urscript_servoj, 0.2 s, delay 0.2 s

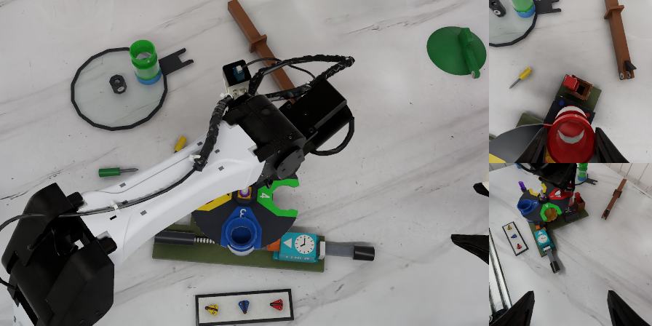R joints -35 66 61 -89 -51 -94, 198 -279 222, 42 67 -62, 85 -52 1, 72. L joints -52 120 105 -62 -31 -70, 349 -4 132, 52 15 -84, 34 -94 5, 44. Camera -10 16 853, 41 -1 -91, -1 -100 1
servoj([-0.6117, 1.1448, 1.0727, -1.5453, -0.8938, -1.6457]) # right
rq_move(57) # right
servoj([-0.9145, 2.0932, 1.8365, -1.0748, -0.5359, -1.2181]) # left
rq_move(133) # left

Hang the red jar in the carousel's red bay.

rq_move(55) # right
servoj([-0.9378, 2.0398, 1.7555, -1.0531, -0.5459, -1.2455]) # left
rq_move(255) # left
